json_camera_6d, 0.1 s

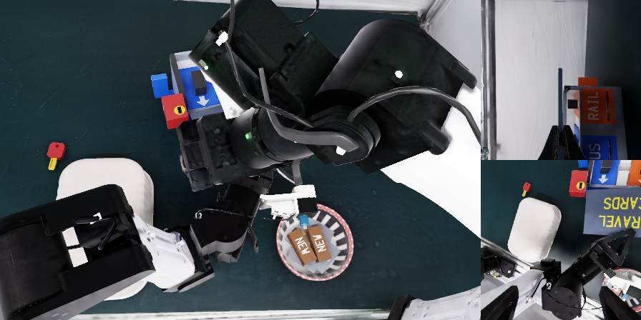R -23 -7 462, -44 15 89, 86 -22 46, 80. L 38 -21 663, 36 -84 41, -7 42 91, 4. Camera 714, 9 -43 -90
{"right": {"position": [-0.023, -0.007, 0.462], "rotation": [-0.268, -0.963, 0.032, 0.858, -0.224, 0.462], "gripper": 0.080}, "left": {"position": [0.038, -0.021, 0.663], "rotation": [0.930, 0.354, -0.096, -0.066, 0.418, 0.906], "gripper": 0.004}}

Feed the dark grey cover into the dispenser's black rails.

{"right": {"position": [-0.023, -0.006, 0.462], "rotation": [-0.268, -0.963, 0.032, 0.859, -0.223, 0.461], "gripper": 0.080}, "left": {"position": [0.035, -0.014, 0.673], "rotation": [0.925, 0.369, -0.092, -0.079, 0.425, 0.902], "gripper": 0.000}}
